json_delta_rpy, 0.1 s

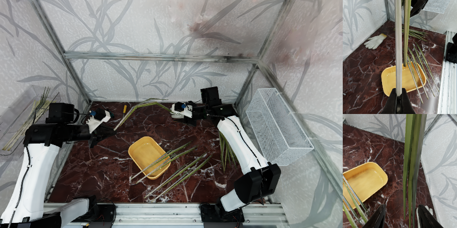R 350 -79 332, 29 81 -51, 92 -8 39, 44. L 241 183 352, 37 -78 -50, -90 -43 0, 7. Camera -109 -39 895, 64 -2 -77, 0 -100 3

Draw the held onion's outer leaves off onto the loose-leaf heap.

{"right": {"position": {"x": 0.4, "y": -0.6, "z": 0.3}, "grip": 0.06}, "left": {"grip": 0.05}}
